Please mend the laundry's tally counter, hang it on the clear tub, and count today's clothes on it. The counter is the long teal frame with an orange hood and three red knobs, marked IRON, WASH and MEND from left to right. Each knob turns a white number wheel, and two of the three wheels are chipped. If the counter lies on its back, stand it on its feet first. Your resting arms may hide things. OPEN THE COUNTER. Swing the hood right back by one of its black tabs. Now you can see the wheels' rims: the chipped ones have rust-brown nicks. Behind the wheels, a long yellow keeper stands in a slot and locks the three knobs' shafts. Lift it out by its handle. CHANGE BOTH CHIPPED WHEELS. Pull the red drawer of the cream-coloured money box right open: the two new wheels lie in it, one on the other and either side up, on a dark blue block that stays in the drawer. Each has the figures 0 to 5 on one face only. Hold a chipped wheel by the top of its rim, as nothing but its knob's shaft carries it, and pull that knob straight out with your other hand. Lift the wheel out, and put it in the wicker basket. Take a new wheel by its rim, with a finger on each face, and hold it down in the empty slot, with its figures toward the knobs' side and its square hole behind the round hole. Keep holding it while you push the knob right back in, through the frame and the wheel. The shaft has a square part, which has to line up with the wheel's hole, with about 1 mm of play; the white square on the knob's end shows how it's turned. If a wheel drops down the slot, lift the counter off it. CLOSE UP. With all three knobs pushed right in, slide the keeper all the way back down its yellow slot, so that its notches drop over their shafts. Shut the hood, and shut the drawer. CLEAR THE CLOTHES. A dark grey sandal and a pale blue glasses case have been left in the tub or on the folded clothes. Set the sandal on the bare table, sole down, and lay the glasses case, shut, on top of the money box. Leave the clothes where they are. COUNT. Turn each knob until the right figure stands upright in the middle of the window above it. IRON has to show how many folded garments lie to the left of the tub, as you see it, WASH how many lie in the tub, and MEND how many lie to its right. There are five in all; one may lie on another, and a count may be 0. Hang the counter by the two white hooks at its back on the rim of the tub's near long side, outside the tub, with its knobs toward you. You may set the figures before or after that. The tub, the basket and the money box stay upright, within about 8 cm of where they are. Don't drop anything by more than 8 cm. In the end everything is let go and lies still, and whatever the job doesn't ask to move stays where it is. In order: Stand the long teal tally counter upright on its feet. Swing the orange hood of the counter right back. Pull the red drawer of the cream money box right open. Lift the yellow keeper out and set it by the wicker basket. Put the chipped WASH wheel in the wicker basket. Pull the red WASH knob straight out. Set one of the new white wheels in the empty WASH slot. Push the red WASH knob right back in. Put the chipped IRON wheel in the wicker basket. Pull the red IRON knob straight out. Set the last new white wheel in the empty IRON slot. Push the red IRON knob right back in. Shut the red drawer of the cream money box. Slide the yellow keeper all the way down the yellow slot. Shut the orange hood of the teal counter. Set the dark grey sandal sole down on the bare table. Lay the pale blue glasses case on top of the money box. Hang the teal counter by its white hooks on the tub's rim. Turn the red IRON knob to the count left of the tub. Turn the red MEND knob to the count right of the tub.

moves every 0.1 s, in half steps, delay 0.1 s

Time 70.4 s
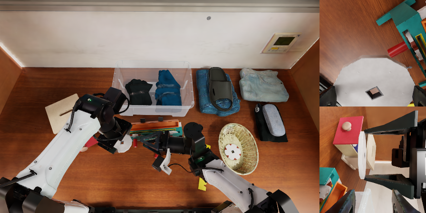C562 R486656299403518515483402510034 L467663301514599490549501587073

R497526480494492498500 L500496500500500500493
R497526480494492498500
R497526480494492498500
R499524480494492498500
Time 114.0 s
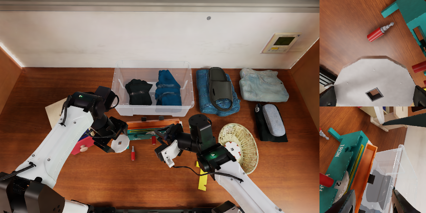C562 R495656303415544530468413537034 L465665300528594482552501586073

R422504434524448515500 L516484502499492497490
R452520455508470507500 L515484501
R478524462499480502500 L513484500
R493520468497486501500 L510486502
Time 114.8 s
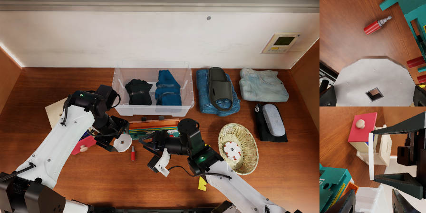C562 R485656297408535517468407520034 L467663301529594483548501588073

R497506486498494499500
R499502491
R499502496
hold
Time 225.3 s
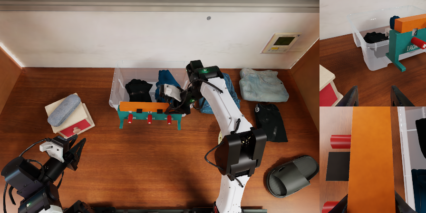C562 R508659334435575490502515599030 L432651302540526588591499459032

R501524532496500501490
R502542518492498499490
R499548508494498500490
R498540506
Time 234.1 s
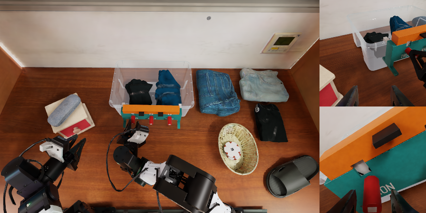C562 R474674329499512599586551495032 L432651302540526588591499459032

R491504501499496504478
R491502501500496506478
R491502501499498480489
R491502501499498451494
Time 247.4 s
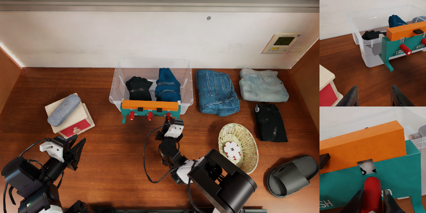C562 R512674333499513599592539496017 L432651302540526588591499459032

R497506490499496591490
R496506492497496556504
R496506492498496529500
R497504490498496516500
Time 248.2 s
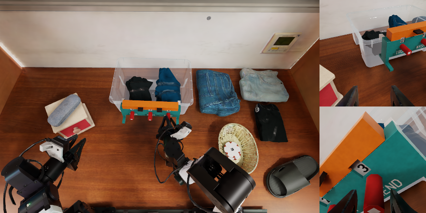C562 R511675332492512599570572497031 L432651302540526588591499459032

R498494446502500501500
R496472441507500505500
R487456453506504494500
R481452463503506480500
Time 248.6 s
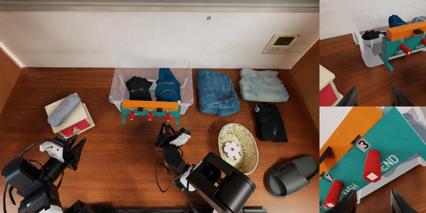C562 R508675323487515598572569499031 L432651302540526588591499459032

R473456473500508466500
R468450482500508460500
R464444487500508458500
R464442487502508458500
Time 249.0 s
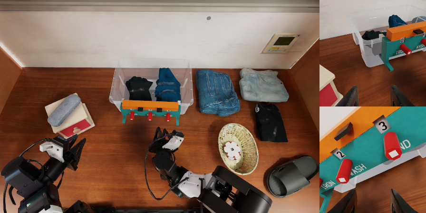C562 R502675319489525596585552497031 L432651302540526588591499459032

R464440487502506458500
R465442485501506456500
R465440485501506456500
R464438487503506456500
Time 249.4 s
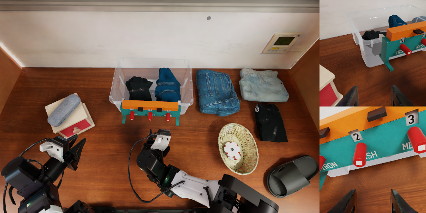C562 R495673316494534594597525496031 L432651302540526588591499459032

R475444487503506456500
R484456486503506456500
R495466492505506470500
R497472497510506484500
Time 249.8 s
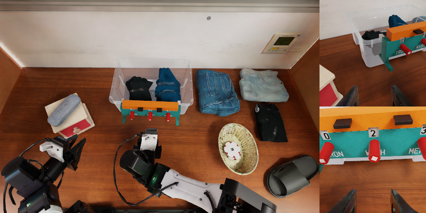C562 R491669313501539592600503497031 L432651302540526588591499459032

R502474501511506493500
R502476501509506493500
R500476500508506495500
R500476500508506495500
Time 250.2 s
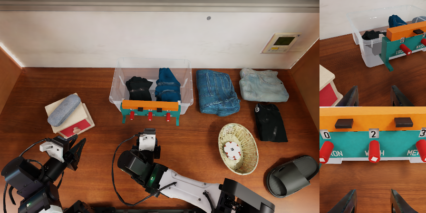C562 R491668313503538592600502496031 L432651302540526588591499459032

R500482500508504496500
R504490501506504496500
R502494501
hold
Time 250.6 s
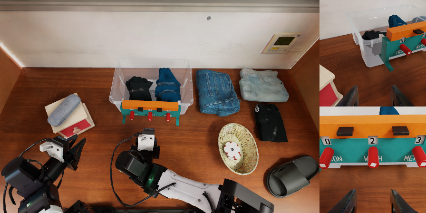C562 R491666314506535593600499494031 L432651302540526588591499459032

hold
hold
hold
hold
R484510509500498500475
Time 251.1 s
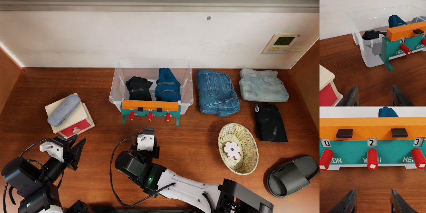C562 R491666314506535594600499494031 L432651302540526588591499459032

R468520518501498498475
R451528529505500498489
R442530537507500498500
R441526540510500497500
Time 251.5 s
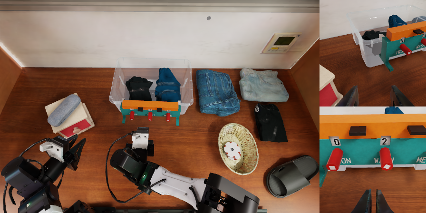C562 R483670318505532595600500494004 L432651302540526588591499459032

R442522543510500497500
R449518541508502495500
R458516540508502495500
R478508537506502496500
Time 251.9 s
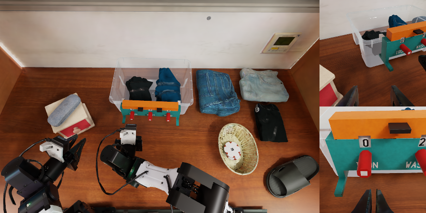C562 R471673324504527596600501495004 L432651302540526588591499459032

R496502535504502495500
R507500528
R509500527
R508504520
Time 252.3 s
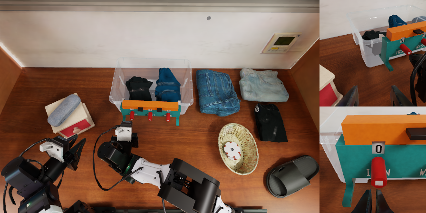C562 R470673327505525597600499495004 L432651302540526588591499459032

R506504519
R505504517
R503502514499498502500
R504500495
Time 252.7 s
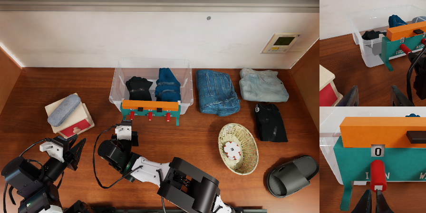C562 R470673328505524597600499495004 L432651302540526588591499459032

R504500476
R529490461495500502500
R552478449492500504500
R552466461497502509500
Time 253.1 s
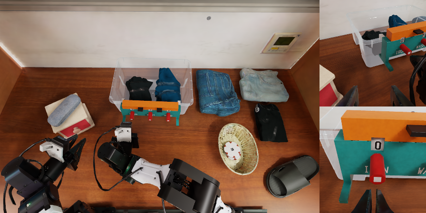C562 R472674323505528596600494496004 L432651302540526588591499459032

R551458470499504515536
R551472470495502509536
R554482468494502506518
R546480474494500511500
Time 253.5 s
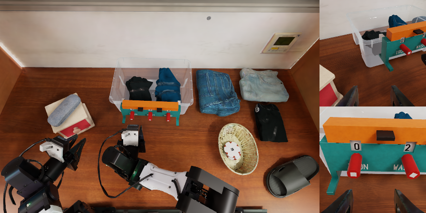C562 R479669319506529595600496495039 L432651302540526588591499459032

R533486480495500509500
R528494480494500506500
R526500482494498506500
R526500482494498506500
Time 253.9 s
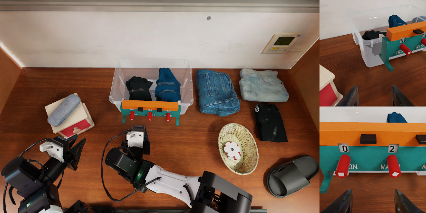C562 R483667317507531595600497494039 L432651302540526588591499459032

R524500481494498506500
R524500481494498506500
R524502481494498506500
R521502484494498504500
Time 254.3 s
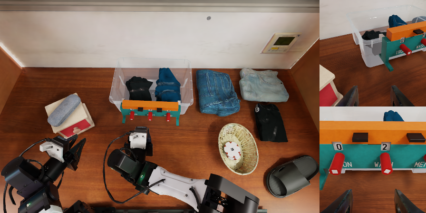C562 R486666316507533594600497493039 L432651302540526588591499459032

R516504486494496504500
R512506490494496504500
R512506490494496504500
R512506490496498505500
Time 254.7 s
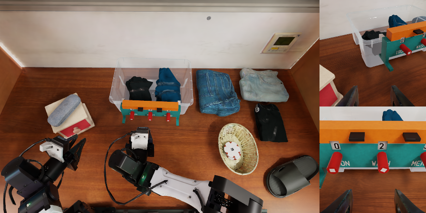C562 R486666315507533594600497494039 L432651302540526588591499459032

R512504491496498505500
R506504494
R503502497
R503504497
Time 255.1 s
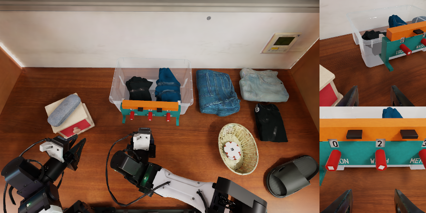C562 R487666314505535594600499495039 L432651302540526588591499459032

hold
hold
hold
hold
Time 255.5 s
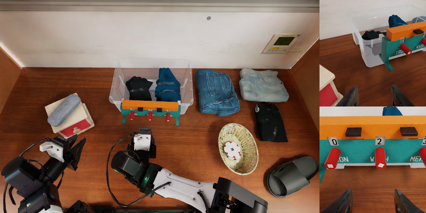C562 R488666314505535593600500495039 L432651302540526588591499459032

hold
hold
hold
hold
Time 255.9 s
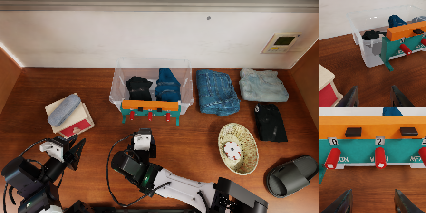C562 R488666314505535593600500495039 L432651302540526588591499459032

hold
hold
hold
hold
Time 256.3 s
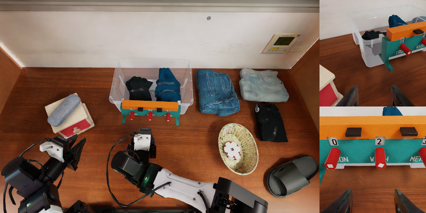C562 R488666314505535593600500495039 L432651302540526588591499459032

hold
hold
hold
hold
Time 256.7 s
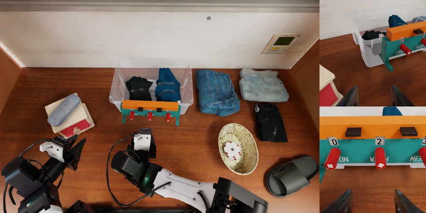C562 R488666314505535593600500495039 L432651302540526588591499459032

done
